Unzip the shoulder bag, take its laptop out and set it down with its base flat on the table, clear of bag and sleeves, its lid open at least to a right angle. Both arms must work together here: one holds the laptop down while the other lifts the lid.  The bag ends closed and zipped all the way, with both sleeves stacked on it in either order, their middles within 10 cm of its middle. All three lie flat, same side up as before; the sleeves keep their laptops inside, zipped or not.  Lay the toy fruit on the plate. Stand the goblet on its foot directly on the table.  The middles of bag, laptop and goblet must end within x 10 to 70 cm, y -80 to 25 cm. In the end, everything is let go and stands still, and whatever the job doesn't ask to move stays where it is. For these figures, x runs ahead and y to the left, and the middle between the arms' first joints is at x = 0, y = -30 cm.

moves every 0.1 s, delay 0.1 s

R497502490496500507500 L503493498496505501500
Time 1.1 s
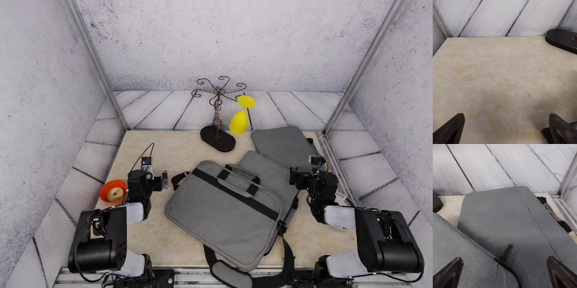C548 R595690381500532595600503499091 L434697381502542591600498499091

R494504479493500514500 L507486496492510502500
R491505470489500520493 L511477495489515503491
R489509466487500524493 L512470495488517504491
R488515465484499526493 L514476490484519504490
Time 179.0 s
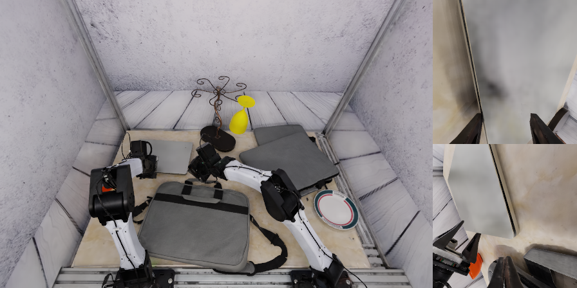C548 R470707390436568536559574467000 L428714400505583555505445583050

L506478518509501500500
L504481515509501500500
L502485512507501500500
L501487509506501500500
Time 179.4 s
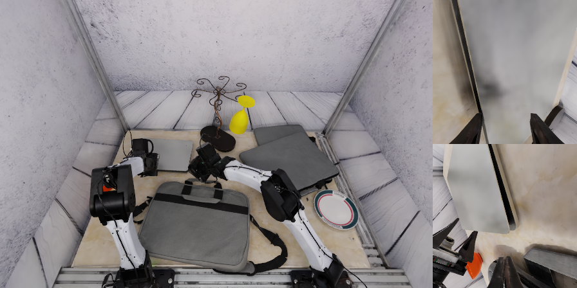C548 R470707390436568536559574467000 L429712403505581559505441581050

L500490506504501500500
L500492504503501500500
L500493502
L500496501
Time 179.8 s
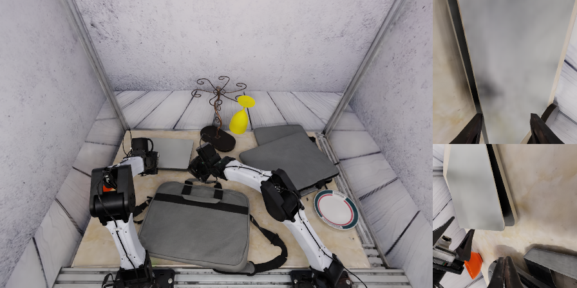C548 R470707390436568536559574467000 L430710405506579561505439579050

L500498500
hold
L500502499
L500502499
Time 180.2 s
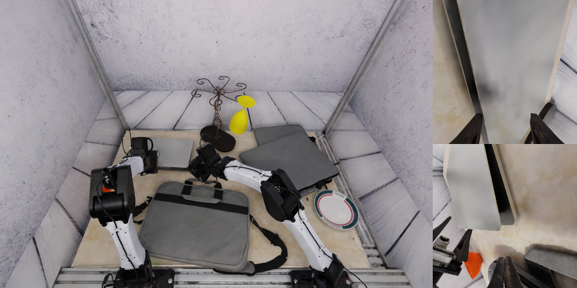C548 R470707390436568536559574467000 L430709405506578562505438578050

L500502499
L500502499
L500502499
L500502499
L500502499
L500502499
R500503503 L499504495502498500500
R499506506501500501500 L498506491504496499500
R499510507 L498510490509496499500
R499516507500500501500 L498515490512496498500
R500522508500501500500 L498517496511496498500
R501524509 L499517501508497497500
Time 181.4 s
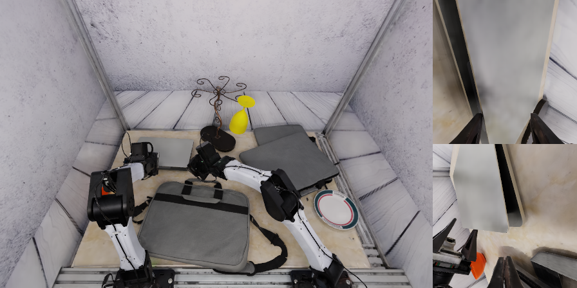C548 R469706392434565538557576469000 L430708405505568573506427568050

R501523509499501500500 L499515504505497497500
R501521509500501501500 L498514507504497498500
R501520510 L498510504503497498500
R501520510500501501500 L498506500501497498500
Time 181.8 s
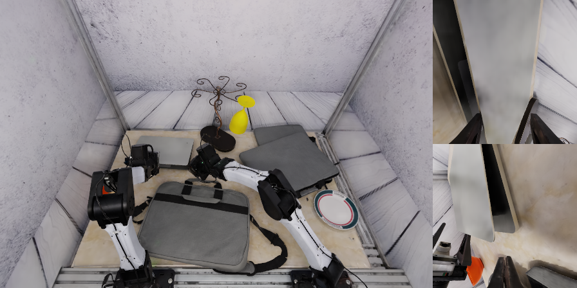C548 R469710395434564539556577469000 L430706409505561579504421561050

R501519506 L498508497499497498500
R501516502 L498505497499497498500
R500512500 L498502497499497498500
R500511500 L498499497500498498500
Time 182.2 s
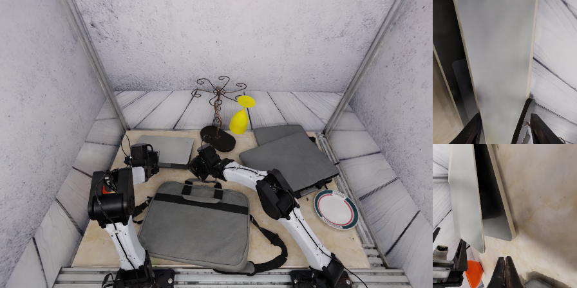C548 R469712396434563540555578469000 L430705409505560580504420560050

R501512499 L498499497500498498500
R501511499 L498496497
R501509499 L498494497500498498500
R501505499 L498493498500498498500
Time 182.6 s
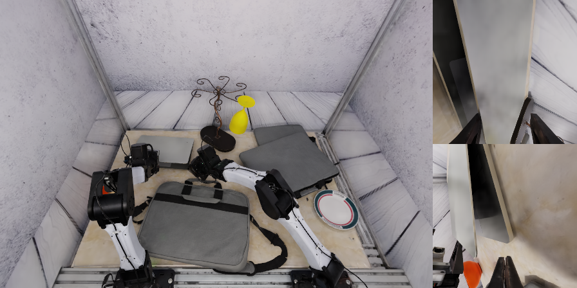C548 R469714396434564540556577469000 L430704410506559580504419559050

R501502500 L498493498500497498500
L498496497500497498500
L498500496499497498500
L497503496498498498500
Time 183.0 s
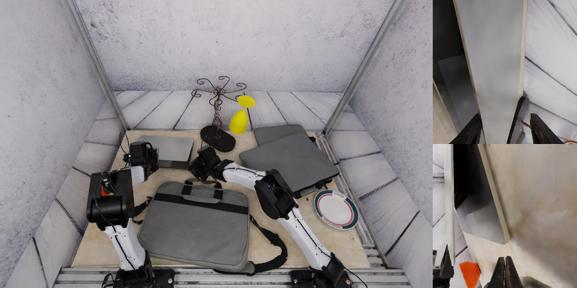C548 R469715396434564539556577469000 L430700410506556582504417556050

L497505495497498498500
L497506495497498498500
L498506495497498499500
L499506495497498499500
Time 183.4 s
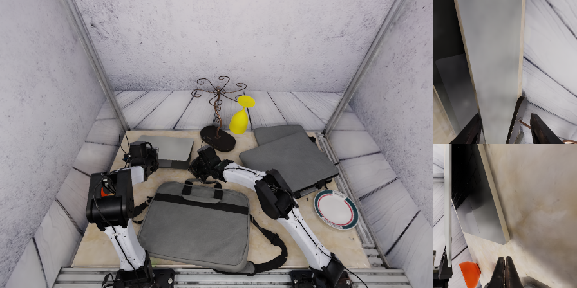C548 R469715396434564539556577469000 L430700410506556583503417556050

L499506495497499499500
L498506495497499499500
L499507495497499500500
L500507496497499500500
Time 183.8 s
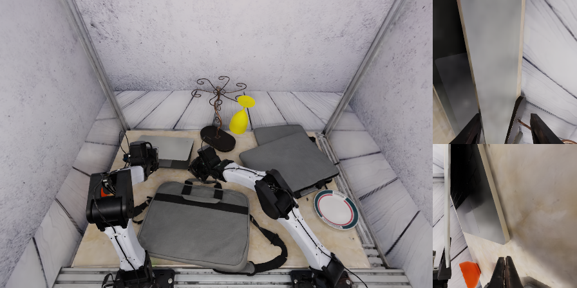C548 R469715396434564539556577469000 L430700410506556583502417556050

L500507496497499500500
L499507496
L500507496
L500507497
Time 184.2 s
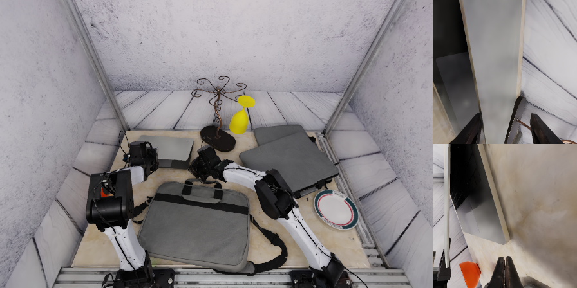C548 R469715396434564539556577469000 L430699410506556583501417556050

L500507497
R495500504500502501500 L499507497
R490500509 L499507497
R485501513501503502500 L499506497
R485505513500503501500 L500506498
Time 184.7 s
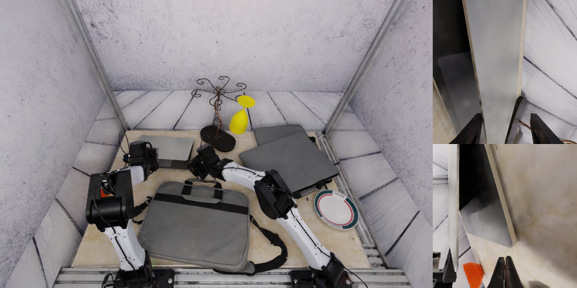C548 R466713400432561541553579469000 L430700410506557582501418557050

R487510510499503500500 L500505498
R489511511499504499500 L499505498
R493516506499503498500 L499505498
R496521501499503497500 L500504499
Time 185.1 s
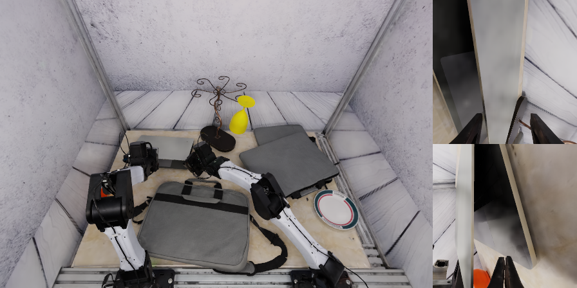C548 R462713404431559543550581469000 L430700410506557582501418557050

R499526497498502497500 L500502500
R499526497499501497500
R497519497 L501491511501500500510
R498515497 L502481522503501500510
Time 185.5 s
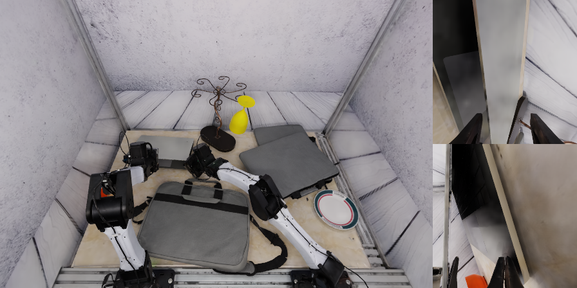C548 R462718405432559543550580468000 L430701409505558581501418558054

R499515496 L501471532504500500515
R499515496 L502466538506500500510
R499515495 L503465540506500500506
R499515496 L504459542508501500500
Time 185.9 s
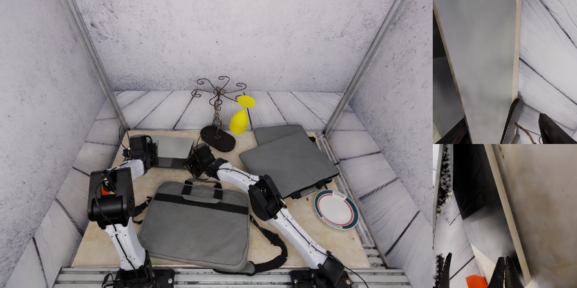C548 R462718405432559544549581468000 L430695417505558581501419558069

R500515495499501497500 L504454544510501500500
R500515495498501497500 L504454544510500500500
R501515494498500497500 L503459544510500499500
R502514494497500497500 L503463546511500499500
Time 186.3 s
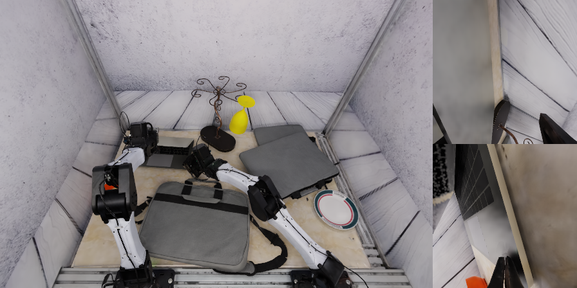C548 R461718406432558545549581469000 L431685426505555584501416555070

R503515495497500497500 L504466548512500499500
R503514495497500497500 L504467549512500500500
R503514495497499497500 L505471551512500500500
R503514495497499497500 L505474551512501500500
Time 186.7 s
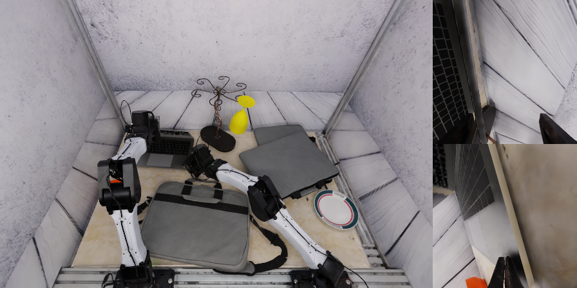C548 R461718406433558546549581469000 L431677441505547588500412548070

R503514495497499497500 L504481549513500499500
R503513495497499498500 L504487544512500499500
R502512495497499498500 L503492534510500499500
R503511495497500498500 L503494530509500500500
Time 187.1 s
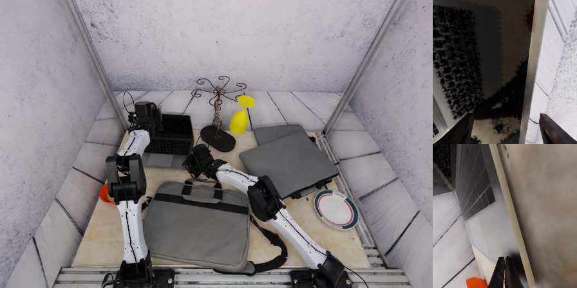C548 R461718406432557546549582470000 L432673453506540591500408540070

R503511495497500497500 L503496527508500500500
R504511495497500497500 L503497526508500500500
R504511495496500497500 L502498520506500500500
R504511495496500497500 L502498517506500500500
